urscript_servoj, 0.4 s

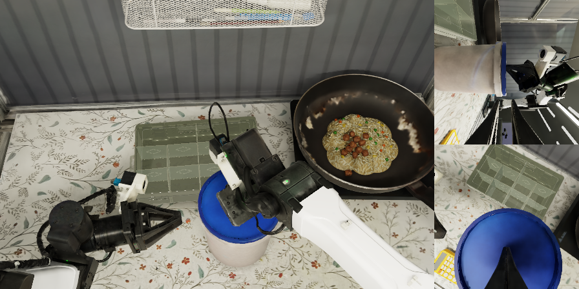R joints 36 107 97 -50 1 1, 378 -29 185, 41 28 -87, 57 -82 1, 0. L joints -11 103 36 69 67 -91, 337 86 175, 22 -97 1, -1 0 100, 19. Camera -5 -8 921, 56 2 -83, 1 -100 -1
servoj([0.6335, 1.8607, 1.7008, -0.8811, 0.0258, 0.0228]) # right
rq_move(255) # right
servoj([-0.1836, 1.7975, 0.6241, 1.2083, 1.1612, -1.5846]) # left
rq_move(203) # left

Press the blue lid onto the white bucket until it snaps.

servoj([0.6369, 1.8706, 1.6932, -0.9206, 0.0164, 0.0234]) # right
servoj([-0.1810, 1.8188, 0.6411, 1.1601, 1.1699, -1.5830]) # left
rq_move(202) # left
